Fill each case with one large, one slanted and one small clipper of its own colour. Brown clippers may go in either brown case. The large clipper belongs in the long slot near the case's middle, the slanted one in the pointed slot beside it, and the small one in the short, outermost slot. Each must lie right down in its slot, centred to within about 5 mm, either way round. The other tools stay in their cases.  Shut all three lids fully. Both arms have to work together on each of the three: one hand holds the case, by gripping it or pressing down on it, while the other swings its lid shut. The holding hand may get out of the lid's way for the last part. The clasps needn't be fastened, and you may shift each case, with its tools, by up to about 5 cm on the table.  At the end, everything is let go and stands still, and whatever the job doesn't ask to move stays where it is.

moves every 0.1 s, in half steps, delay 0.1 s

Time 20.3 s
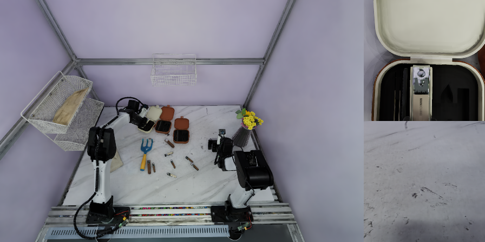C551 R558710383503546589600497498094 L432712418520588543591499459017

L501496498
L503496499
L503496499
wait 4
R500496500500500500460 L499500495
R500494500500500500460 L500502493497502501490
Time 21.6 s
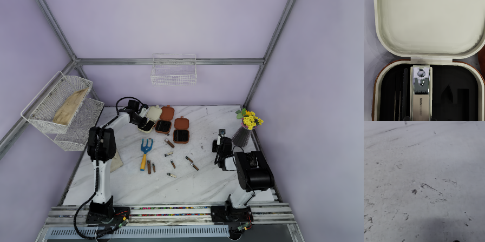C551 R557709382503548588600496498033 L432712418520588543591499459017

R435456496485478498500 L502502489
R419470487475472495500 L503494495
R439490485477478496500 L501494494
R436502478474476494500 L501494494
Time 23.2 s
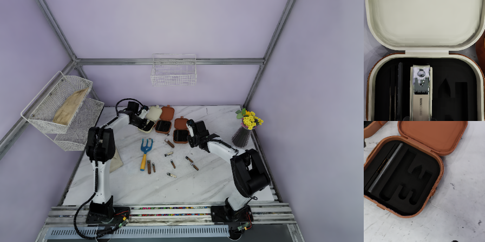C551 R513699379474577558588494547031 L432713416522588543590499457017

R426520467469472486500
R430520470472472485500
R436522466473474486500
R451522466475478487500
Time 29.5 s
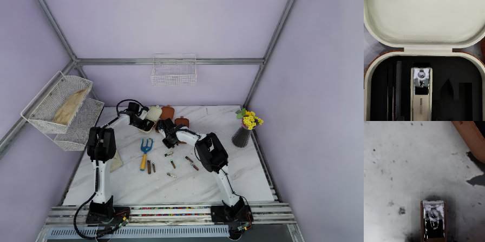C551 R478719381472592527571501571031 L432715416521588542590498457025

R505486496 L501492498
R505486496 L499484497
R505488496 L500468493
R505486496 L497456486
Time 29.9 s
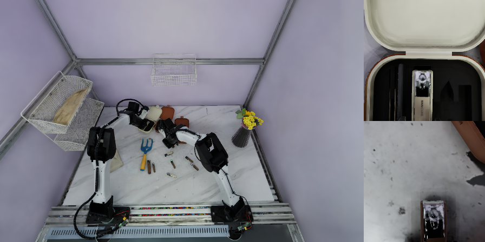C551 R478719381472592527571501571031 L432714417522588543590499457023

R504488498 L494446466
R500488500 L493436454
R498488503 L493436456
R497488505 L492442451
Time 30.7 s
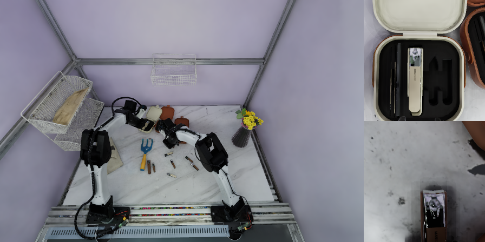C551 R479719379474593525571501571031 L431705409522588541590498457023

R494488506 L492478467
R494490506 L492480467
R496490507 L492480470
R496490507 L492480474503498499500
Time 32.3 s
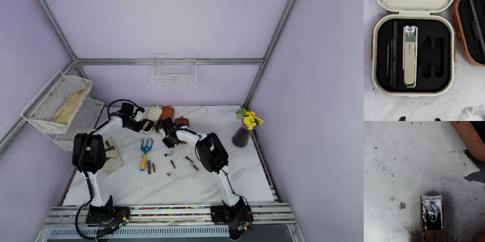C551 R478717380473593527571500571031 L430702402521588542591498458023

L501506498
L501504498
hold
hold
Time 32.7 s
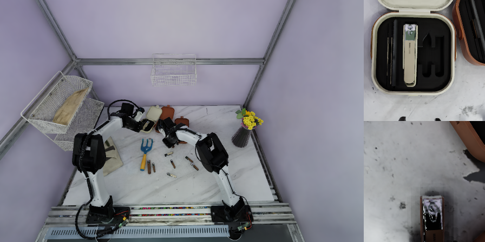C551 R478717380473593527571500571031 L429703402521588542591498458023

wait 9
R501502498498500499469
R501502498498500499469
R501502498500500500484
R501502498498500499484
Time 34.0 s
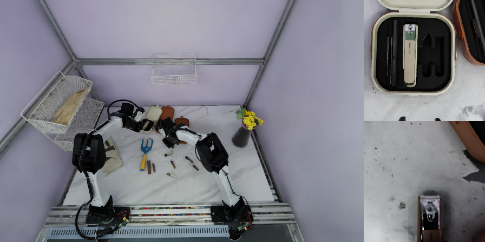C551 R478717380473593527571500571016 L429703402521588542591498458023

R503502499498500499484
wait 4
R501496498
R501490498
R500482500
R500472500
R498466503
R497464505
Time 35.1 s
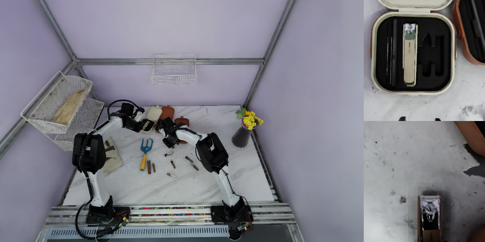C551 R479716379475594525571501571016 L429703401521588542591498458023

R496468507
R493472508504500505490
R493472508506500506490
R492472509506500506490
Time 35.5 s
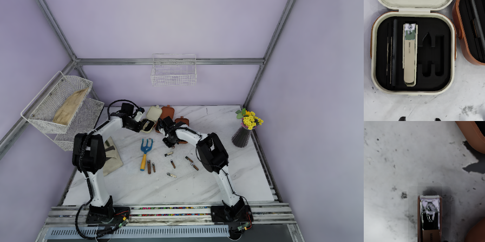C551 R479715379476594524571501571016 L429703401521588542591498458023

R492472509506500506490
R492474509506500506490
R490476508506500506490
R491482507504498505490
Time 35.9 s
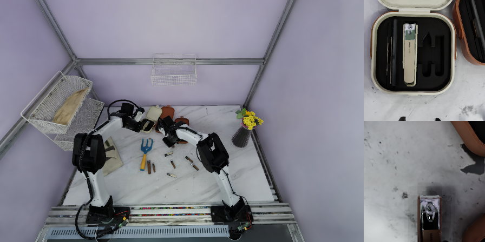C551 R479714379475594525571501571016 L429703401521588542591498458023

R494490506
R495498504
R497502501
R497504501
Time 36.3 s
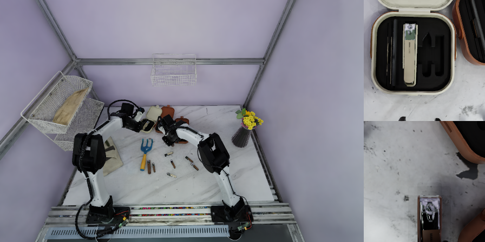C551 R478711380473593526571500571016 L429703401521588542591498458023

R497504501
R497504501
hold
hold
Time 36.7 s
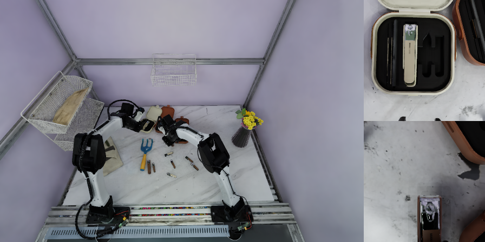C551 R478711380473593526570501571016 L429703402521588542591498458023

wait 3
R500504500
R501504498
R501504498
R501504498
R503504499
R503504499
R501504498
R501504498
R501502498
R503498499499502497490
R505494503499508497490
R510488506499514497490
R520484510498524496490
R528484512496534495490
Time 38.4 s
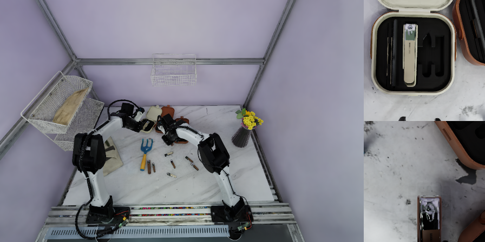C551 R477710381472592527571501570016 L429703402521588542591498458023

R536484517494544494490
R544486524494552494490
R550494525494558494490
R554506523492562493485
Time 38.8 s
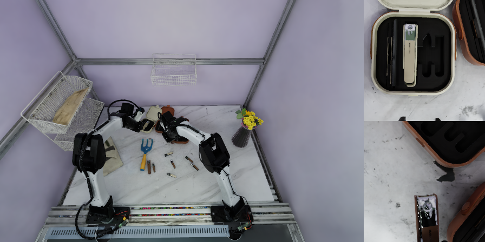C551 R480705384476592531582502557008 L429703402521588542591498458023

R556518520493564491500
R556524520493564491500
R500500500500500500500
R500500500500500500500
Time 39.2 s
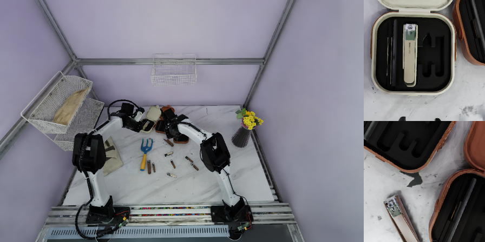C551 R484703388484592536594503535000 L429703402521588542591498458023

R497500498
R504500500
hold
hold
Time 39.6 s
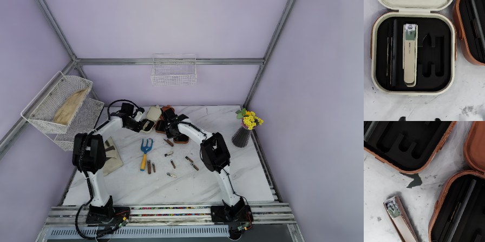C551 R484703388483592536593503536000 L429703402521588542591498458023

R510500492499500497528 L507498492499504502505
R515498483499498497528 L514496485499506502505
R530494462498494496519 L531492465498514503500
R541486443498488496500 L547488449496522502500
R550474432499484497500 L564486429495530504500
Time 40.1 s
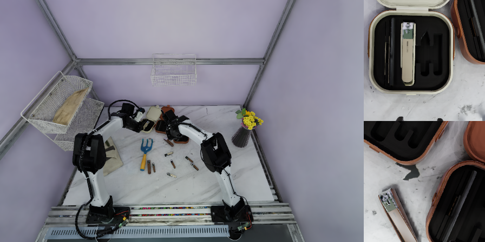C551 R487705385484593534593502537027 L431703400521589540590498456027

R548468431503480499500 L567478419497534505500
R548474435504480498500 L562472420498534503500
R551486435500480496500 L559474421499534502500
R552494433500480496500 L559482421498536503500
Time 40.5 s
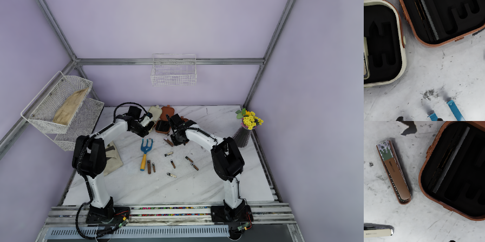C551 R494701373483593532589501545027 L442702391525591534582499443027

R555498428498480496500 L561488418496538502500
R541498447499484497500 L546490434497530501500
R540498449499484497500 L544492435497530501500
R542504441499484497500 L546496432497530501500
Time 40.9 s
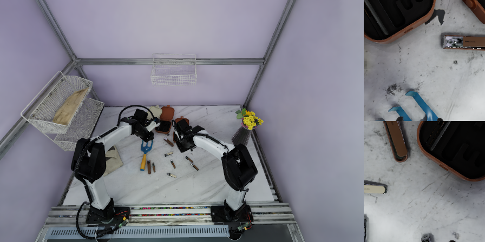C551 R502700363481594530585500552027 L451702382527592528573500431027

R555512423496482495500 L552498424497534501500
R542506441498486496500 L544496435498530499500
R540508445498486499500 L541496439498530499500
R545516441497484498500 L539498439498528499500
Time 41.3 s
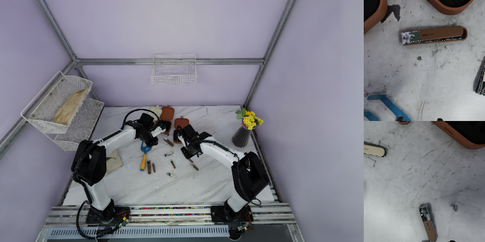C551 R508701354480594528581500558027 L459704374529593523562500422027

R552524429493484496500 L542502434498530499500
R539516446495486497500 L537500443498526499500
R529514455497488498500 L529498452499522497500
R528518456495490497500 L521496461500518496500
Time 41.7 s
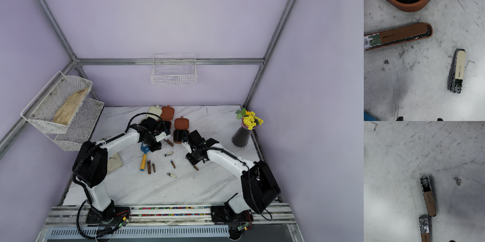C551 R514702346479594526577500563027 L465706367530594518553499415027

R531522456495490497500 L518498462499518497500
R528518461495492497500 L522496464500518496500
R524516468497494498500 L520492470501516494500
R517512475497494498500 L513492475501512494500
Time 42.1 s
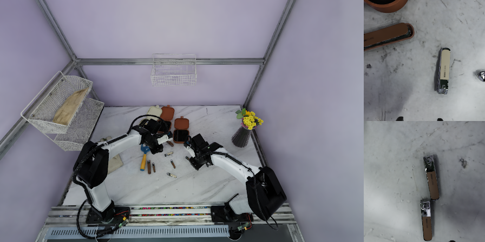C551 R518704341479595525575500566027 L467707364530594515548499412027

R516514477497496498500 L511492478501510494500
R515514479497496498500 L511492478501510494500
R518516474497496498500 L513492478501510494500
R518516474497496498500 L513492478501510494500
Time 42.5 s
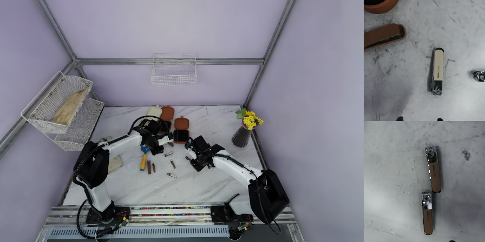C551 R519705339478595524574499568027 L468708363530594514546499411027

R516514477 L512490479501510494500
R511512481 L509490482500508496500
R508510486 L506490483500508496500
R508510486 L506490483500508496500
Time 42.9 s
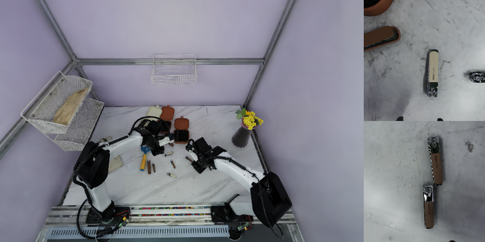C551 R520705337478595524573499568027 L469708362531594514544498410027

R507510488 L506490483500506496500
R508510486 L505490484500506496500
R506508490 L503490490
R504504493 L502494497
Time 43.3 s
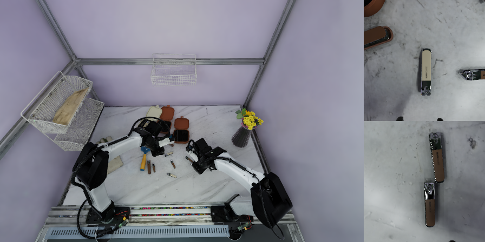C551 R521706336479595523573500569027 L470707360532594513542498409027

R504502498
R504502498
R502502497
hold
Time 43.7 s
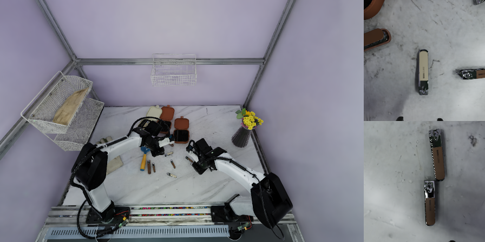C551 R521706336479595523573500569027 L470706360533593512541498409027

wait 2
L505506503
L510512503
L521526508
L529536510
L524538510
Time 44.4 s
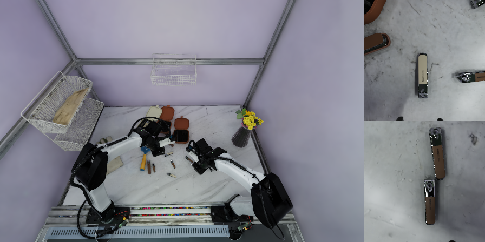C551 R521706336479595523573500569027 L472707360534593513540498408027

L521544512
L517538515499494502500
L517536515502494501500
L515536514499494502500
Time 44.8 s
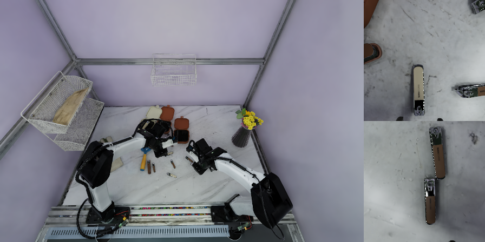C551 R522707336479595523573500569027 L475711360535593513539498408027

L508532510499494502500
L504536509498494503500
L502536508498494503500
L501540505497494505500
